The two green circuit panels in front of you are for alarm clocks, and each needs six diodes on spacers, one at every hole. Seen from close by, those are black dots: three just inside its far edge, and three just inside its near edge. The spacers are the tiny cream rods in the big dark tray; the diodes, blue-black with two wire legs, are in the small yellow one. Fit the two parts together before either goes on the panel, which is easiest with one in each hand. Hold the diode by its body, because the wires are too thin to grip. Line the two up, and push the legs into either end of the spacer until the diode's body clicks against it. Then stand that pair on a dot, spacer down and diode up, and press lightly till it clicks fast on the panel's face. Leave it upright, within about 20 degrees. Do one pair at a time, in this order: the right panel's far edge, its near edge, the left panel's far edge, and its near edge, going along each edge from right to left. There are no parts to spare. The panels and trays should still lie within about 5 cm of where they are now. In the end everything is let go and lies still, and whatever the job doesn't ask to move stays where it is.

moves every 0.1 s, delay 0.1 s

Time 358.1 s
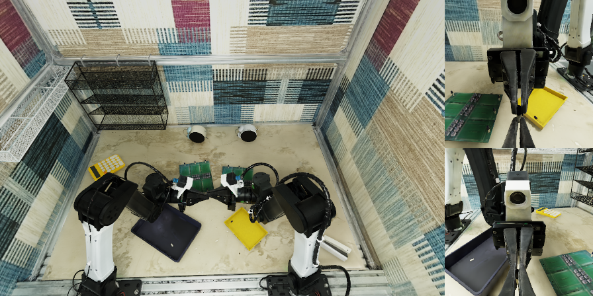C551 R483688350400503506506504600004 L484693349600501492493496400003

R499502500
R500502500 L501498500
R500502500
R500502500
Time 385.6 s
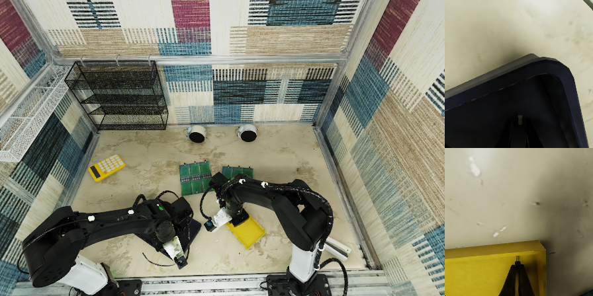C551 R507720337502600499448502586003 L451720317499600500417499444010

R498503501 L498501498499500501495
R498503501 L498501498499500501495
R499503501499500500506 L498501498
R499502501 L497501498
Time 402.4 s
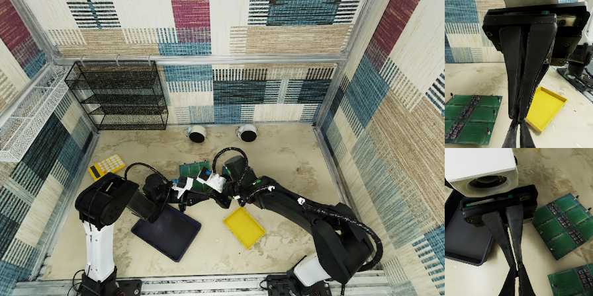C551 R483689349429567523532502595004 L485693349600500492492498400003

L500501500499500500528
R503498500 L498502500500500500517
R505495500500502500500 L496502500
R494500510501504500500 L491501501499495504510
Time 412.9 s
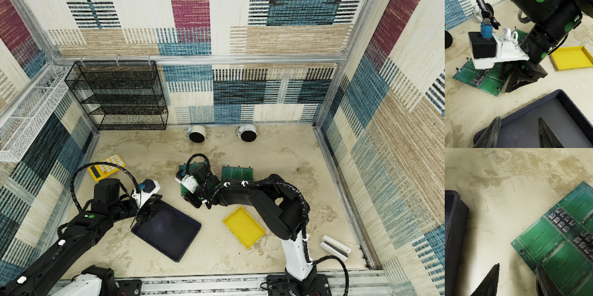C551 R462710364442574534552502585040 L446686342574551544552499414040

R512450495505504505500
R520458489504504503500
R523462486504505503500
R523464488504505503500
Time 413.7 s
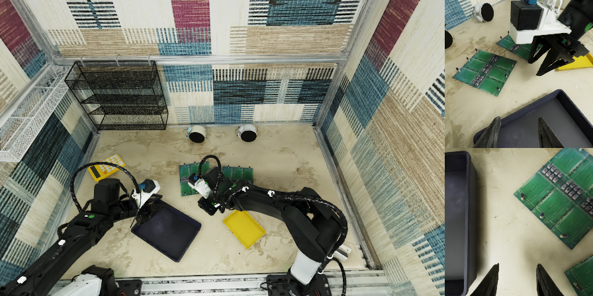C551 R481706349455584529558503582040 L446686342574551544552499414040

R522470489504505503500
R523472489504506503500
R524475490504506503500
R525476490503506502500
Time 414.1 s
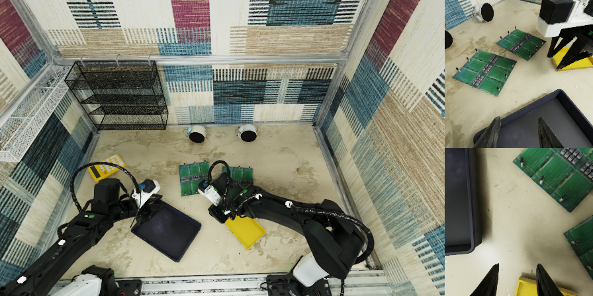C551 R491705341460588527560503580040 L446686342574551544552499414040

R526477490503506502500
R524478491503506502500
R526480489503506501500
R526481489503506501500
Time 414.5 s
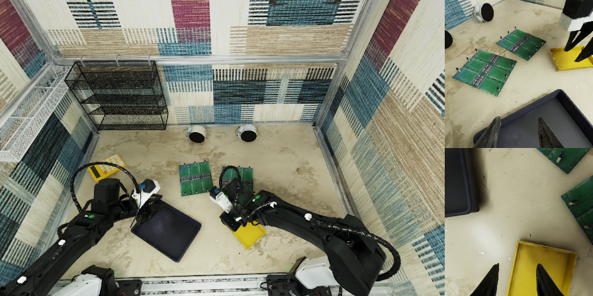C551 R503704332468592523564503577040 L446686342574551544552499414040

R526483489503506501500
R523483492503506501500
R518484495503505501500
R512485498504505502500
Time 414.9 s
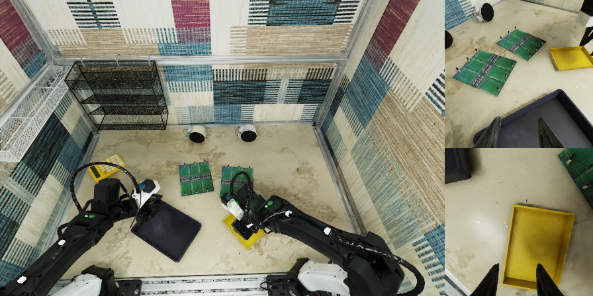C551 R513704326474595520567502574040 L446686342574551544552499414040

R508485501505504503500
R505485503505504504500
R502484507506504504500
R500485508506504504500
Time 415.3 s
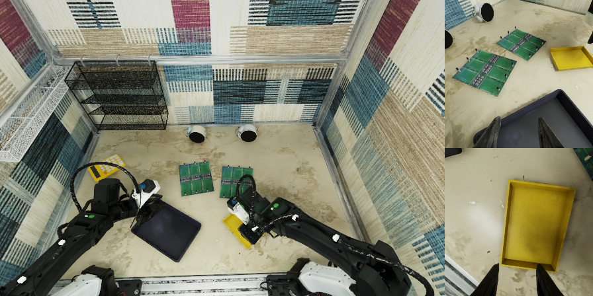C551 R518704321480596517569502573040 L446686342574551544552499414040

R498485509506504504500
R498484509506504504500
R497484510507505504500
R495483512507504505500
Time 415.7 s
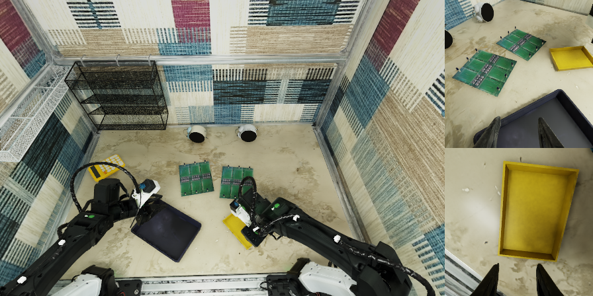C551 R522705318486598513570501571040 L446686342574551544552499414040

R492482515509503507500
R489481516510502508500
R487481518510502509500
R486481518510502509500
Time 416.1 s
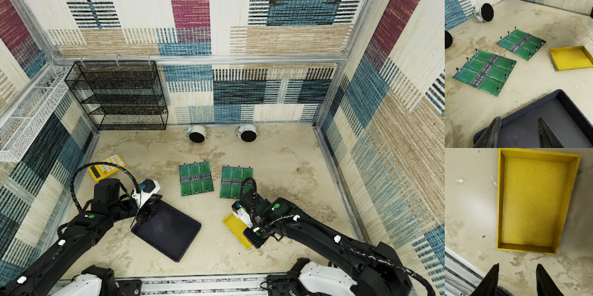C551 R524705317488599511571501570040 L446686342574551544552499414040

R486481518510502509500
R485481519510502509500
R486482518510502509500
R487486516508501507500
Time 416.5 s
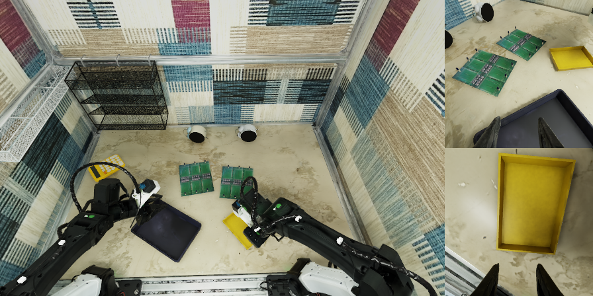C551 R523703319485598514572501570040 L446686342574551544552499414040

R492492511506501505500
R495496506503501502500
R498499503
hold
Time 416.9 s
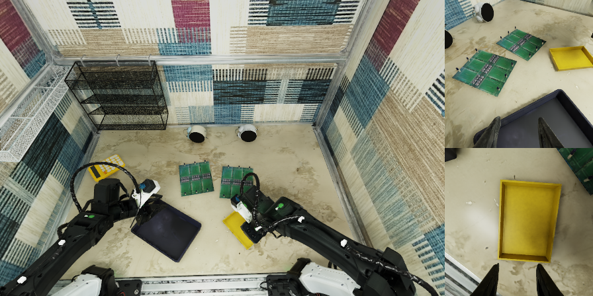C551 R520700322481596521573500569040 L446686342574551544552499414040

hold
hold
hold
hold
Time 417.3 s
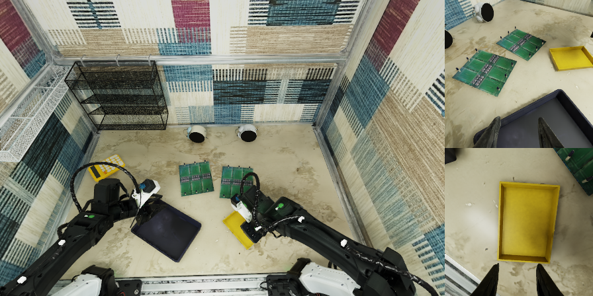C551 R520700322481596521573500568040 L446686342574551544552499414040

hold
hold
hold
hold
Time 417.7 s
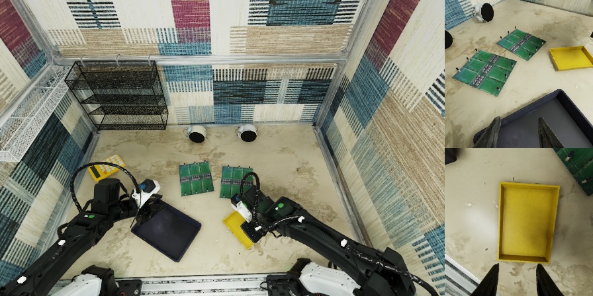C551 R520700322480596521573500568040 L446686342574551544552499414040

hold
hold
hold
hold
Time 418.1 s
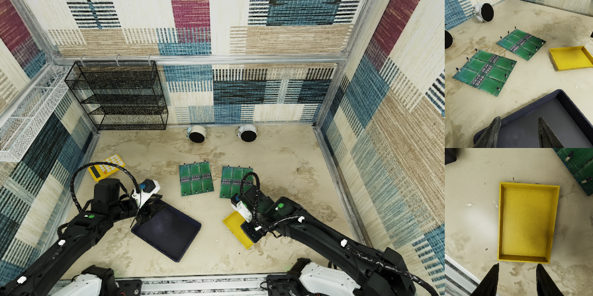C551 R520700322481596521573500568040 L446686342574551544552499414040

hold
hold
hold
hold
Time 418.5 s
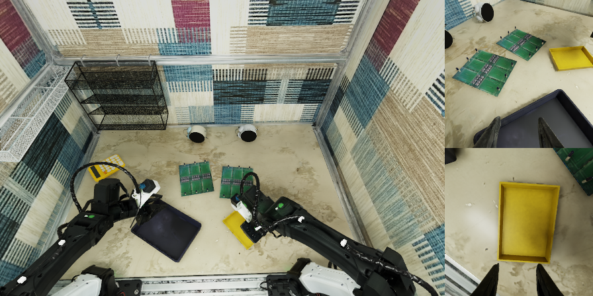C551 R520700322481596521573500568040 L446686342574551544552499414040

done
